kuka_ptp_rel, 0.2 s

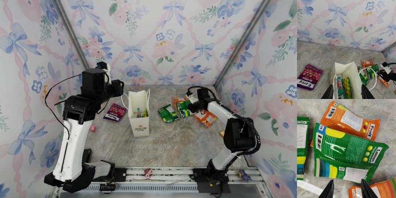R joints 5 101 73 -32 -5 -24, 435 -255 99, 49 13 -86, 46 -88 13, 43. L joints -16 75 113 -65 1 -23, 312 218 457, 85 -25 -46, -9 -94 34, 44. Camera -116 78 887, 62 -1 -78, 0 -100 1

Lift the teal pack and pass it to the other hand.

R: GRIP(43.9)
L: PTP_REL {A1 -16.21, A2 11.65, A3 14.08, A4 -12.14, A5 -13.95, A6 -6.38}
L: GRIP(44.3)
